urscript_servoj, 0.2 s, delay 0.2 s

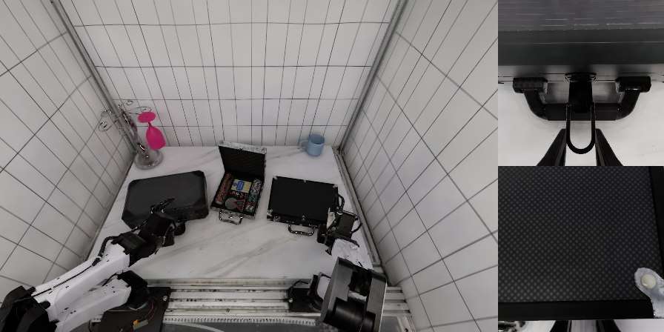R joints -23 65 17 -7 -8 -10, 239 -385 23, 55 -11 -83, -20 -98 -1, 22. L joints -30 51 23 -33 -23 -35, 213 259 66, 58 12 -81, 19 -98 -1, 27. Camera -149 -82 881, 66 2 -76, 1 -100 -1
servoj([-0.4059, 1.1378, 0.2962, -0.1247, -0.1329, -0.1719]) # right
rq_move(196) # right
servoj([-0.5167, 0.8957, 0.3972, -0.5840, -0.3990, -0.6071]) # left
rq_move(180) # left

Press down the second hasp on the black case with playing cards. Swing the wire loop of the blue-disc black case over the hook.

servoj([-0.4147, 0.9975, 0.2806, -0.2516, -0.1387, -0.1809]) # right
rq_move(197) # right
servoj([-0.6749, 1.0128, 0.4659, -0.6877, -0.5615, -0.7496]) # left
rq_move(65) # left
